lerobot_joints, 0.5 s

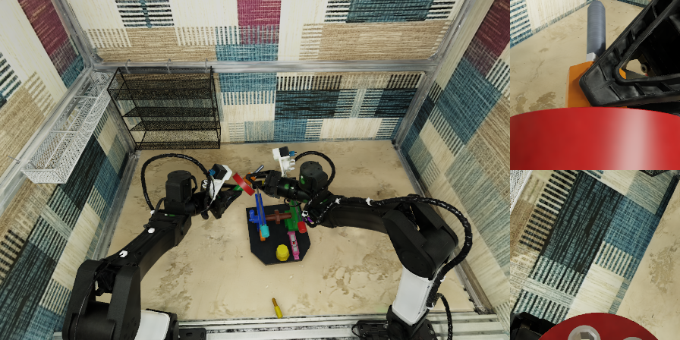R joints 37 105 60 41 -30 58, 377 68 228, 41 91 -6, 42 -25 -87, 27. L joints -11 77 42 13 44 16, 349 117 206, 52 -81 -29, -84 -54 2, 22. Camera -147 70 872, 65 -2 -76, -4 -100 -1
{"right_j1.pos": 36.6, "right_j2.pos": 104.6, "right_j3.pos": 59.5, "right_j4.pos": 41.5, "right_j5.pos": -29.9, "right_j6.pos": 58.2, "right_grip.pos": 28, "left_j1.pos": -11.0, "left_j2.pos": 77.3, "left_j3.pos": 41.8, "left_j4.pos": 12.9, "left_j5.pos": 44.0, "left_j6.pos": 15.6, "left_grip.pos": 23}

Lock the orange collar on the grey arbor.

{"right_j1.pos": 40.3, "right_j2.pos": 98.8, "right_j3.pos": 67.8, "right_j4.pos": 13.3, "right_j5.pos": -18.6, "right_j6.pos": 61.2, "right_grip.pos": 18, "left_j1.pos": -18.0, "left_j2.pos": 72.0, "left_j3.pos": 33.8, "left_j4.pos": 24.8, "left_j5.pos": 24.9, "left_j6.pos": 23.3, "left_grip.pos": 10}
